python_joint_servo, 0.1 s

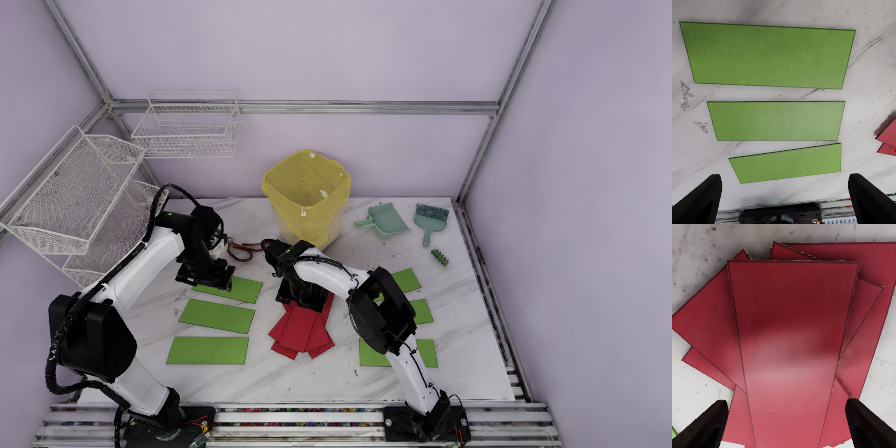R joints 46 124 100 -66 -1 61, 286 3 47, -1 0 -100, -26 -97 0, 85. L joints -12 97 85 -79 -1 -2, 298 239 142, -2 1 -100, -19 -98 0, 85. Camera -109 -81 905, 63 -1 -78, 0 -100 1
right.servo_j([0.806, 2.169, 1.747, -1.151, -0.015, 1.066])
right.gripper.move(0.085)
left.servo_j([-0.213, 1.701, 1.488, -1.378, -0.009, -0.036])
left.gripper.move(0.085)

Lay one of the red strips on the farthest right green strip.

right.servo_j([0.797, 2.178, 1.713, -1.099, -0.009, 1.074])
right.gripper.move(0.086)
left.gripper.move(0.086)
